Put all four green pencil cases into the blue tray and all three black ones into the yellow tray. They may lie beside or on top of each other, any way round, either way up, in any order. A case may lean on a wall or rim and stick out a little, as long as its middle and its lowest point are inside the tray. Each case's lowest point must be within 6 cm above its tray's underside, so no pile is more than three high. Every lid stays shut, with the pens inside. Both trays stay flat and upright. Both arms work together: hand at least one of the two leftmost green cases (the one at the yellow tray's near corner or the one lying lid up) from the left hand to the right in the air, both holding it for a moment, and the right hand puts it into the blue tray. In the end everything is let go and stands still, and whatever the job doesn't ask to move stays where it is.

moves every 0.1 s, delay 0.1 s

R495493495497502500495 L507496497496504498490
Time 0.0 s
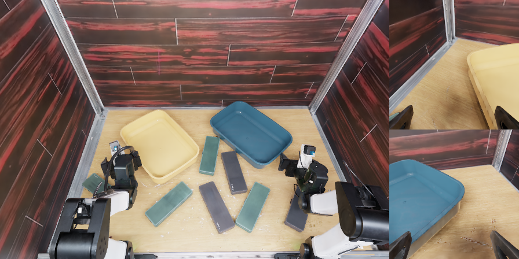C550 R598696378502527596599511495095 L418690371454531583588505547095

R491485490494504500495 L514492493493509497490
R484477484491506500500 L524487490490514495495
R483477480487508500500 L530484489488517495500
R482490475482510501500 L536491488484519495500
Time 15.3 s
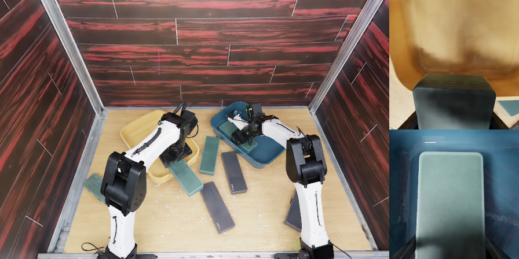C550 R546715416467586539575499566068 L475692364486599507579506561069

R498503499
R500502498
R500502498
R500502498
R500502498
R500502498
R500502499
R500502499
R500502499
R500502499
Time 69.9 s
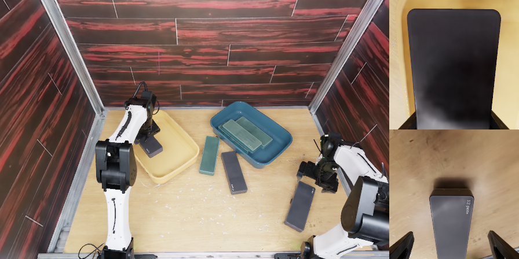C550 R609702346500600500586500449089 L440695396481597518577503564069

L501493508503500498490
L500495506503500498490
L500497503
hold
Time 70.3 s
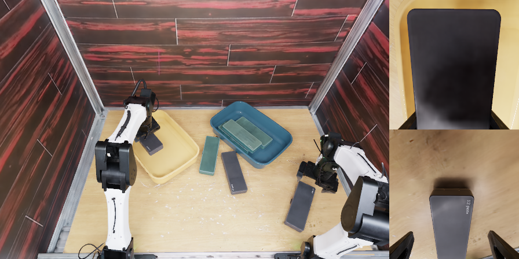C550 R609702346500600500586500449089 L440693398483596521577500564069

hold
hold
L500500498
L500500498
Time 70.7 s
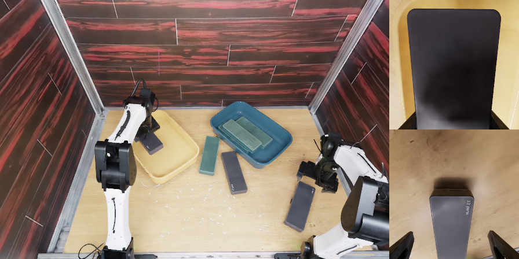C550 R609702347500600500586500449089 L440694398483596522577499564069

hold
hold
L500498499
L500497500
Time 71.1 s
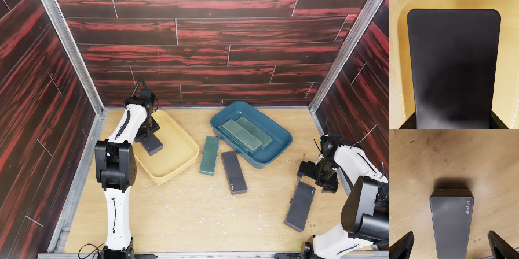C550 R609702347500600500586500449089 L440694398483596521577499564069

L500497500
L500497500
L500497500
R500507500 L500506500
R499514500 L500516501
R499522499 L500526501
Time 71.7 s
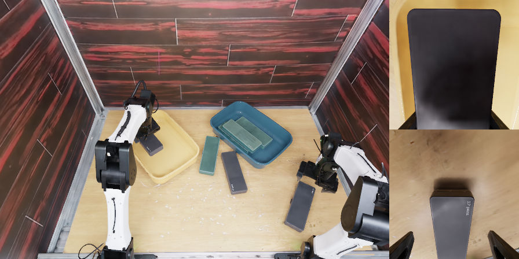C550 R609702347500600501586500449089 L440696397483596520577500564069

R499526500 L501530503
R501521502 L501520506
R501520503 L501518508503500500490
R501517503 L501517509504500500490
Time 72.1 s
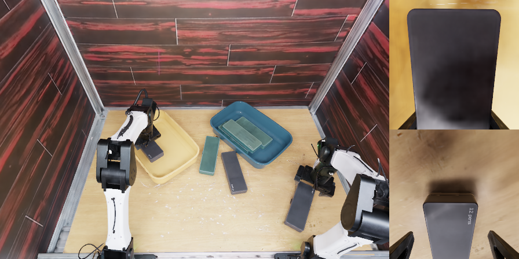C550 R609708346500600500586500449089 L440705395483597518577502564069

R500517502 L501522506
R500515501 L501521503
R500514501 L501517504
R500513500 L501517504
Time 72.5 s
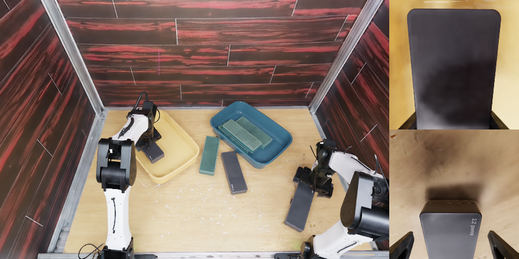C550 R609711346500600501586500449089 L440709397483596521577499564069

R500512500 L501519502
R500512499 L500520501
R500510499 L500518501
R500511498 L500520500
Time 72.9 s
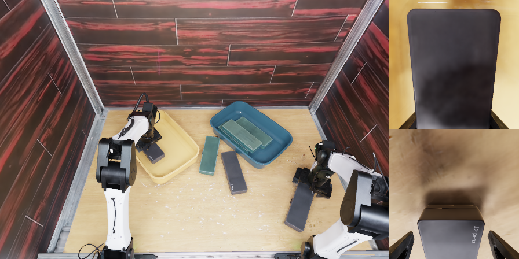C550 R609713347501600502586501449089 L440711398484596523577498564069

R499512498 L500522499
R499511498 L500521499497500501490
R499509498 L500519499497500501490
R500506499 L500517499497500501490
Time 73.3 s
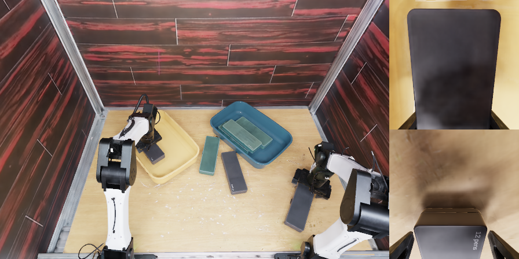C550 R609715347501600502586501449089 L440712398484596524577497564069

R500506498 L500516499497500501490
R500505498 L500516498496500501490
R499503498 L500516498496500501490
L500514498497500500490
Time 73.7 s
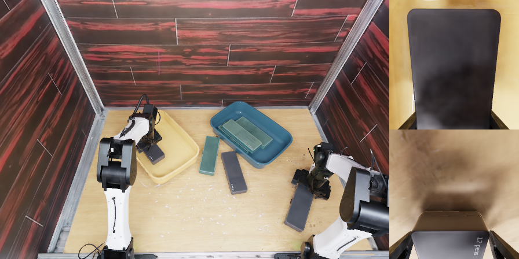C550 R609717347500600501586500449089 L440713398484596524577497564069

L500506500
hold
hold
hold
R500500500500500500467 L500499501500500500514
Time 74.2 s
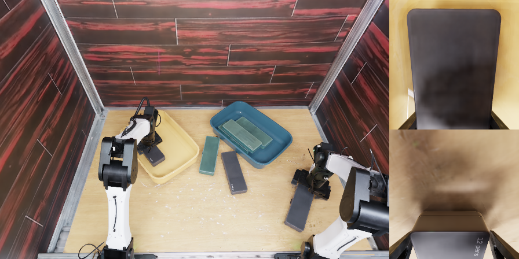C550 R609717346500600501586500449089 L440717397483596521577499564069

R500500500500500500467 L500499501500500500510
R500500500500500500483 L500499501500500500506
R500500500500500500489
R500500500500500500489
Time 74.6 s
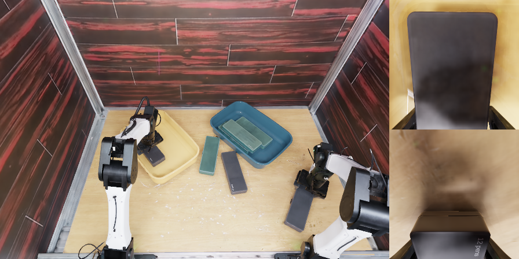C550 R609717346500600501586500449068 L440716398483596522577499564078

R500500500500500500489
L500501498
L500501498
L500501498
R500489500 L500490498
R500478500 L500480498
R500464500 L500466499
R501451501 L500456499
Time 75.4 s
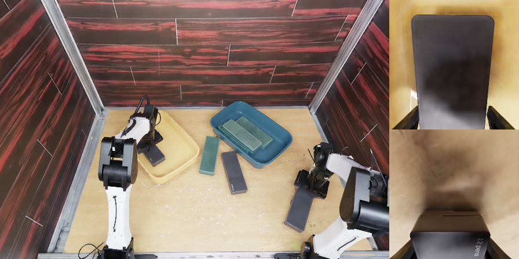C550 R609716346500600499586500449068 L440714398483596521577500564077

R500444501 L500450496
R499444497 L500446494
R498449493 L499447492
R498453491 L499448491
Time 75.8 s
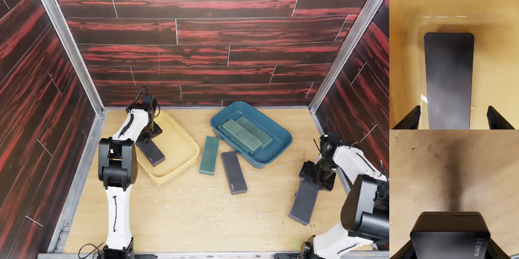C550 R609701348501600502586501449068 L441702400483596521577499564077

R498466491 L499463490
R498477492 L499477489
R498486492 L499488489
R499489495 L500489493
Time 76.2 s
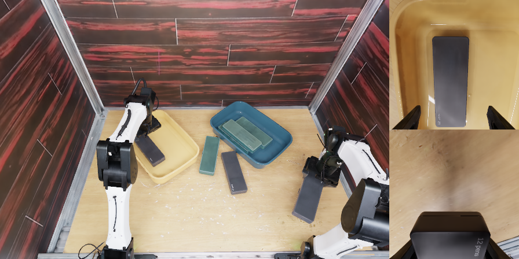C550 R609694347500600500586500449068 L441694399483596520577500564077

R500489499 L500488496
R501492502 L500488497
R501496502 L500488498
L500489498
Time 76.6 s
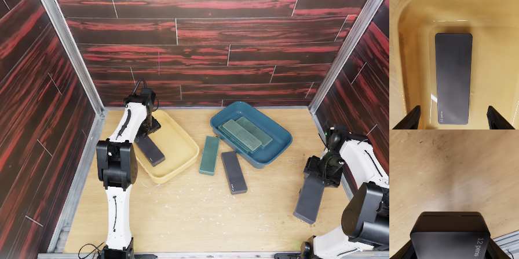C550 R609691346500600500586500449068 L440693398483597519577501564077

L500492499
L500498499
L500504499
L500505499
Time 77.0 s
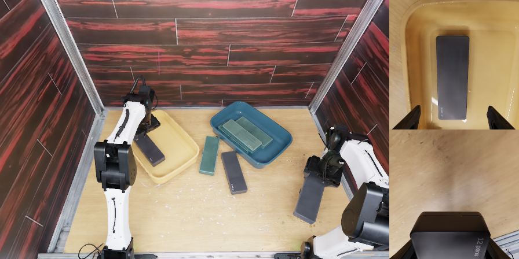C550 R609691346500600500586500449068 L440690398483596522577499564077

L500505499
L500504500
L500503500
L500502500
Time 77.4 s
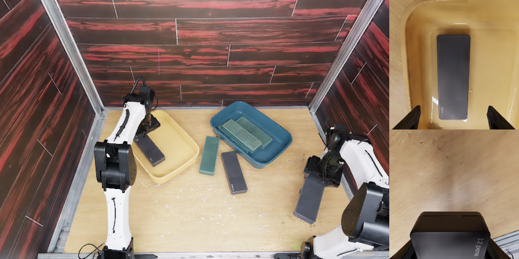C550 R609691346500600500586500449068 L440690398483596521577499564077

L500502500
L500502501
L500502501
R489499503500501500490 L508500493501504501517
R478498505500503500490 L516498486502509501517
R466496507500504500490 L525492478503514502509
R460493507500506500490 L533480479508518501500
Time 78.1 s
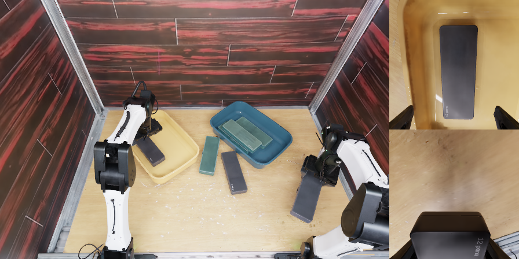C550 R605691347500600501586500449068 L441694393483597517579503561094

R459491507500509500490 L537474482511520501500
R459491506499510501490 L536476481511521501500
R459493505498511501490 L534480482510520501500
R458496504497511501490 L534484481508520501500
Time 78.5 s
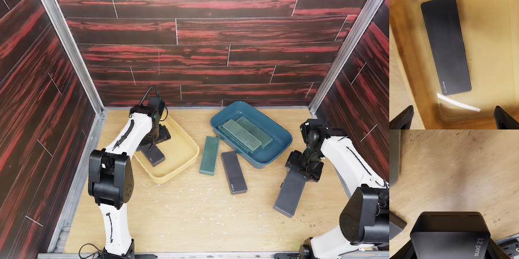C550 R591688350500600504585502447068 L452689383487596525590501544094

R457501503496511500490 L534484480508520501500
R457503503495511500490 L535484479508520500500
R459505504496512500490 L535483478509520500500
R460506505496512500490 L535483478509520500500
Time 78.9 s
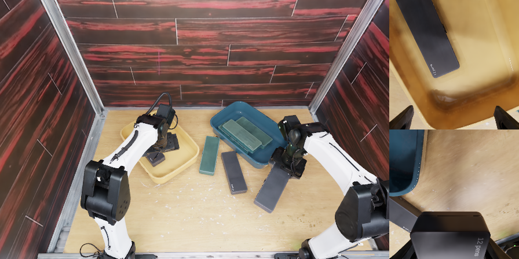C550 R576687352499600503582503442068 L462687374492595531597501524094

R460507505496512500490 L535483478509520499500
R458508506497511500490 L535484478508520499500
R458509506497511499490 L535485477508520499500
R458510506497510499490 L536485477508520498500
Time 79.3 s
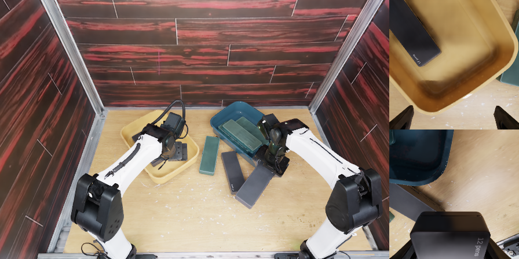C550 R562688354499600502577502437068 L473683365499593537600500503094

R458510508498510499490 L536485476507520498500
R459511507498510499490 L536485476507520497500
R466510506498509499490 L536485475507520497500
R473509505498508499490 L536486474507520497500
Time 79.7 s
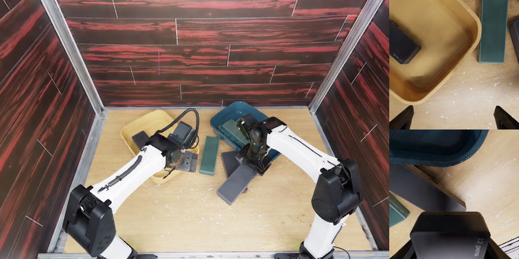C550 R548690356498600502573502432068 L483680356507591540598500482094

R486508503498507499490 L536485474507520496500
R494506500498505499490 L537485474507520496500
R499506499497503498490 L537486474506520496500
R499506499498502498490 L537486474506519496500
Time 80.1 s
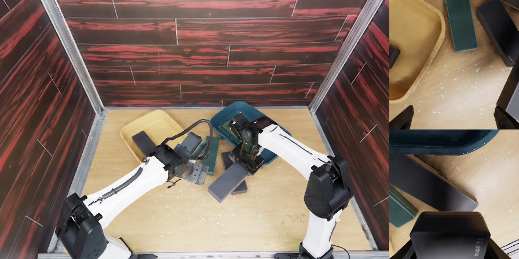C550 R543691358498600502570503428068 L492678348516590541593500464094

R499506499498501499490 L537489473506519495500
R499506498497501498490 L535491474505518495500
R499506498497500498490 L527492482505514495500
R500504498 L524495487504511495500
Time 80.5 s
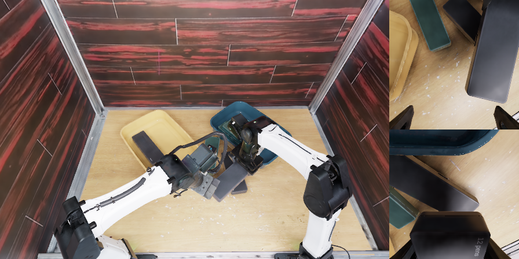C550 R542691358498600502569503427068 L503676338525588540584500446094

R501501497 L521498489504510495500
R501498498 L522499488504510495500
R501498499 L521498490504509494500
L519495493504508494500
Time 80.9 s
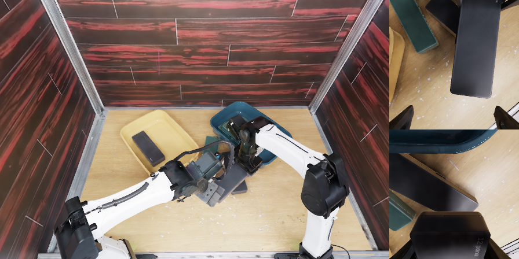C550 R542692357500600500569500427068 L508678333530588537577501436094

L516495495504506494500
L515495496504506494500
L515497496503506494500
L515497496503506494500
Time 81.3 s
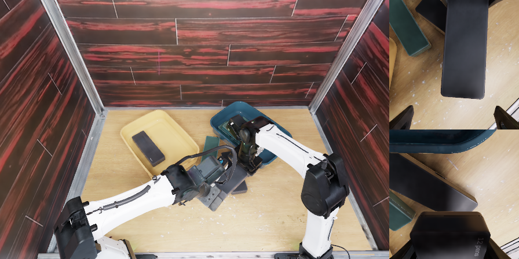C550 R542692357500600499569500427068 L510679332533587537574501432094

L515497496503505494500
L513495497503504495500
L511493499503503495500
L510491500503502495500
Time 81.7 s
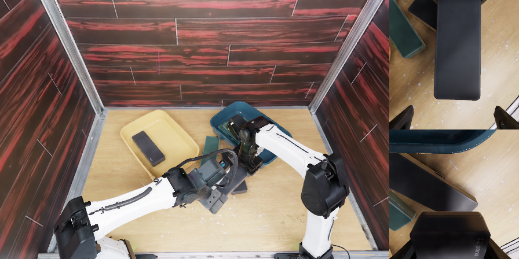C550 R542692357500600499569500427068 L512681330535587536571500429094

L509491500502502495500
L509492500502502495500
L508492500502502495500
L507493500502501496500
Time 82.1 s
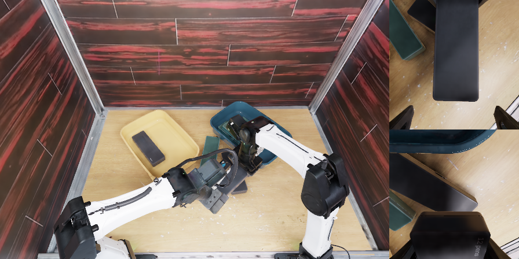C550 R542692357500600499569500427068 L513681330537586536570500429094

L505495499
L503498500
hold
hold
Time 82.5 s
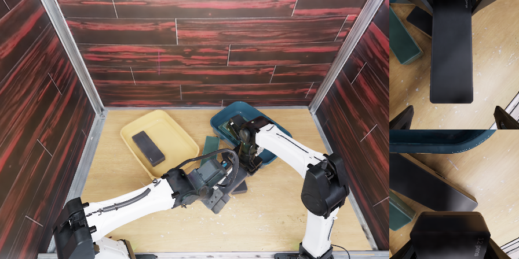C550 R542692357500600499569500427068 L514679330540584537569499428094

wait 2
L503508505
L506515510
L510522513
L512527513
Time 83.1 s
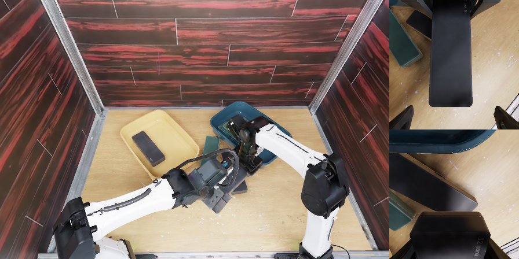C550 R542692357500600499569500427068 L516680331541583537569498428094

L511525513
L508518511
L507514510
L505513509
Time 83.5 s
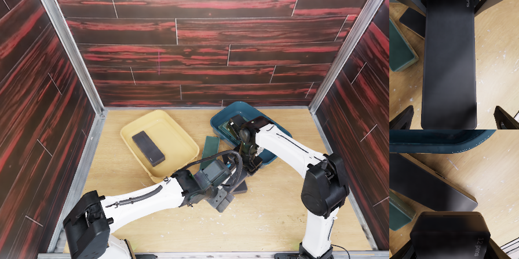C550 R542692357500600499569500427068 L519686334541584537569498428094

L505515508
L504516508
L502514507
L502514507
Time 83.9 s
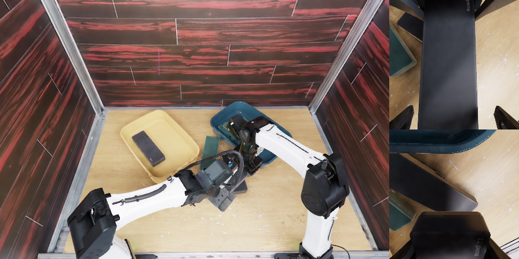C550 R542692357500600499569500427068 L521688335541583537569498428094

L502514506
L502514506
L500513505
L498511504
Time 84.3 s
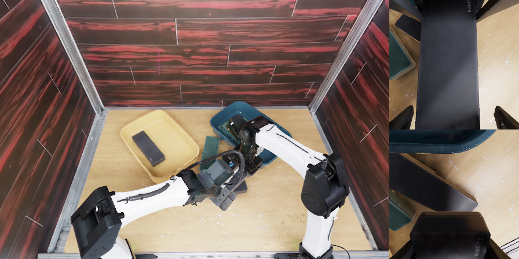C550 R542692357500600499569500427068 L522689336542583537569498428094

L498509503
L498509503
L498509503
L498509502
L498508502
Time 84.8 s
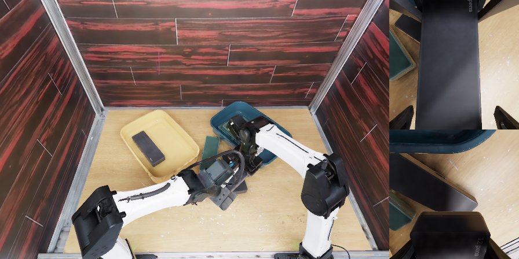C550 R542692357500600499569500427068 L522690337541583537569498428094

L498505501
L499502500
hold
hold
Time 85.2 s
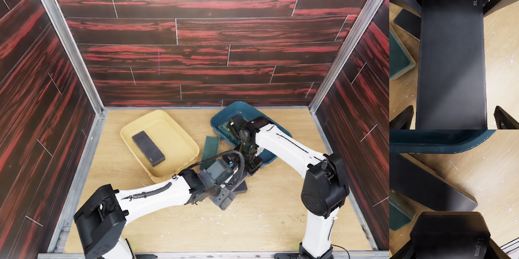C550 R542692357500600499569500427068 L521692337540584537569499428094

hold
L500501500500500500462
L500500500500500500462
L500500500500500500480
L500500500500500500488
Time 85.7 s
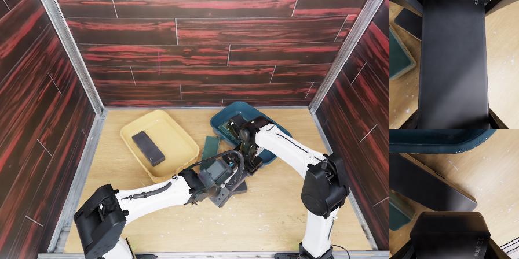C550 R542692357500600499569499428068 L521692337540584537569499428068

L500500500500500500488
L500500500500500500488
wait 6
R499500500501500501525
R500500500501500501525
R500501500500500500517
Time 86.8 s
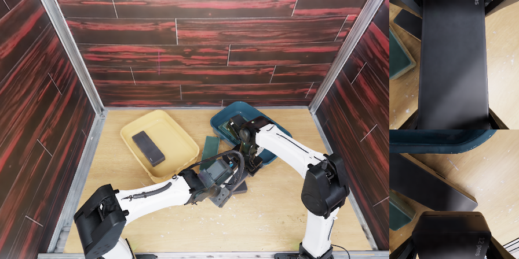C550 R542692357500600500569500428075 L521692337540584537569499428068

R501503498
R501505497
R501505497
R501495497
R501485497
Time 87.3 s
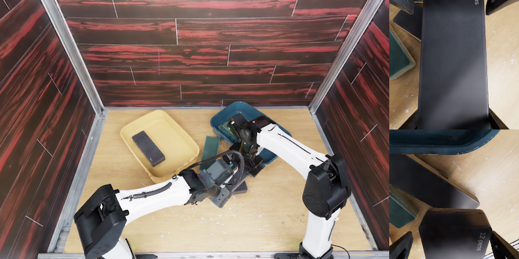C550 R542691358499600502569502428092 L521692337540584537569499428068

R506474497 L492499494
R511468497 L484499488
R525475494499499497500 L475495495500495500490
R535480493500498495500 L471485507502490498490
